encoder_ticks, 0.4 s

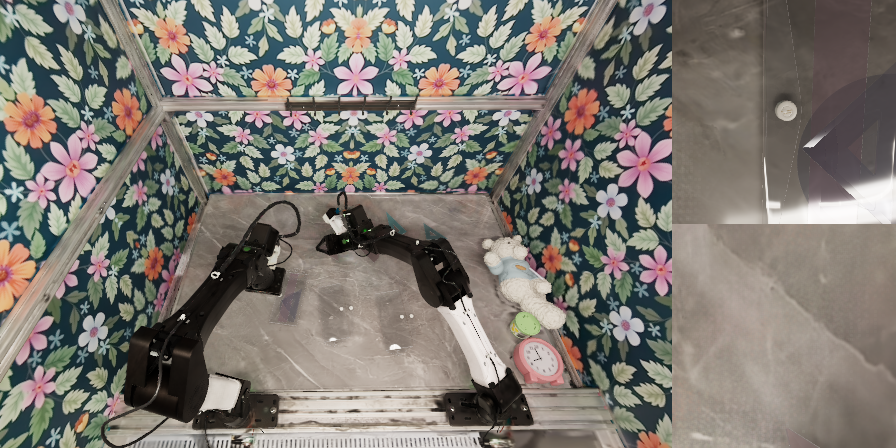R joints 33 146 111 -12 -30 15, 482 101 29, 22 74 -63, 58 -62 -53, 50. L joints -14 80 60 -55 -1 -5, 280 241 134, 25 -3 -97, -15 -99 -1, 45. Camera -117 62 902, 62 0 -78, -1 -100 -1
2421,3712,3315,1914,1705,2214,50,1884,2956,2732,1419,2040,1990,45

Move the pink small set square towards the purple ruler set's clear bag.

2421,3658,3172,2180,1573,2489,50,1884,2956,2732,1419,2040,1989,44
